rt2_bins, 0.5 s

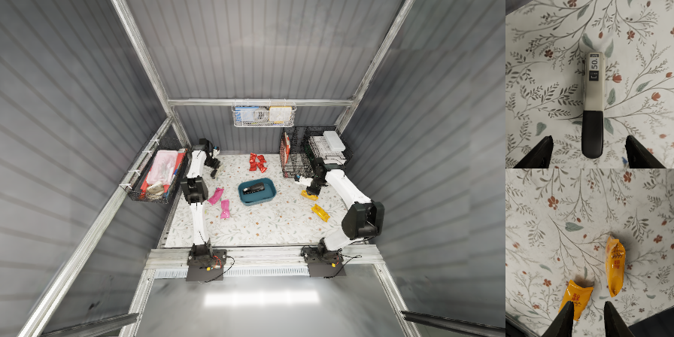R 304 -281 141, 10 1 -99, 85 -52 8, 26. L 546 337 112, 33 -6 -94, -38 -92 -8, 65. Camera -114 66 882, 63 -1 -78, -2 -100 0

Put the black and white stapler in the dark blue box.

0 128 128 128 128 128 128 180 128 128 128 128 128 128 63
